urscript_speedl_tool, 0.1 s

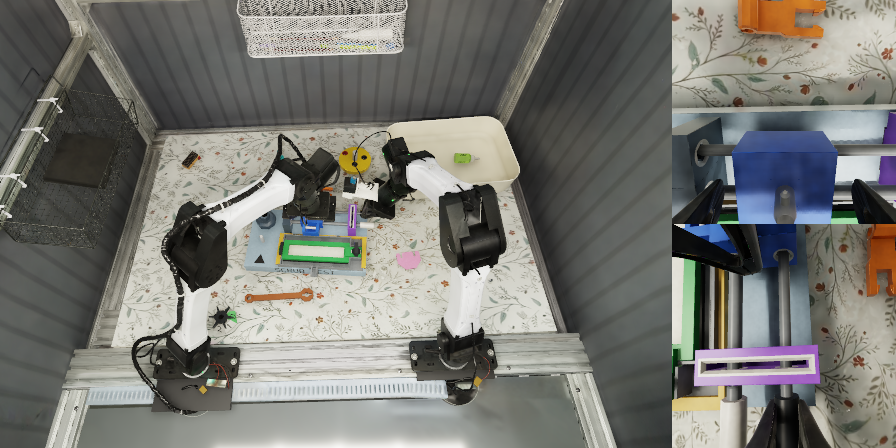R 57 885 550, -53 85 1, 9 5 99, 16. L -85 869 538, 4 97 25, 100 -2 -8, 83. Camera 959, -2 86 50, 100 3 0

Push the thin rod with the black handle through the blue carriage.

speedl(in_tool([0.025, 0.000, 0.012, -0.02, 0.10, -0.03]), a=5) # right
rq_move(222) # right
speedl(in_tool([0.000, 0.000, 0.000, 0.00, 0.00, 0.00]), a=5) # left
rq_move(24) # left
